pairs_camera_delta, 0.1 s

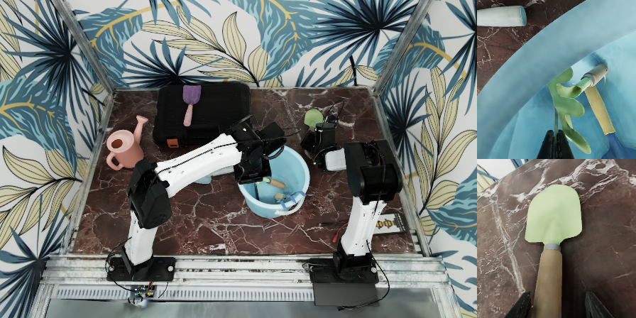R 284 -78 1096, 2 -36 93, 91 40 14, 49. L 47 60 874, 11 41 90, 98 -18 -4, 5. Camera 940, -2 -50 -87

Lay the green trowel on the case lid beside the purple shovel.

R: position x=-4 y=-4 z=-1 rotation rx=+0.2 ry=-0.8 rz=+0.4 grip=-44 | L: position x=+0 y=+0 z=-8 rotation rx=+0.4 ry=+2.0 rz=-0.6 grip=-5
